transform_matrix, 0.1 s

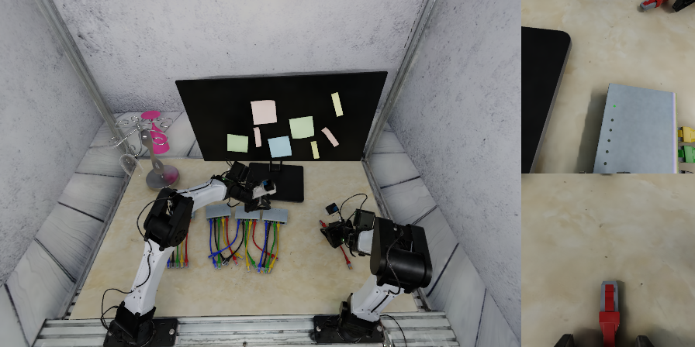R 338 -308 13, 64 37 -67, 50 -87 0, 35. L 424 -78 56, 1 -78 -63, -100 -2 1, 14. Camera -146 -47 877, 67 -1 -74, -1 -100 -1
right matrix: 0.584 0.501 0.639 0.338 0.336 -0.866 0.371 -0.308 0.739 -0.002 -0.674 0.013; gripper: 0.035
left matrix: 0.023 -1.000 0.008 0.424 -0.625 -0.021 -0.780 -0.078 0.780 0.013 -0.625 0.056; gripper: 0.014

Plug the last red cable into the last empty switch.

right matrix: 0.583 0.501 0.640 0.338 0.336 -0.866 0.371 -0.309 0.740 -0.001 -0.673 0.013; gripper: 0.036
left matrix: 0.021 -1.000 0.010 0.424 -0.624 -0.020 -0.781 -0.078 0.781 0.010 -0.625 0.056
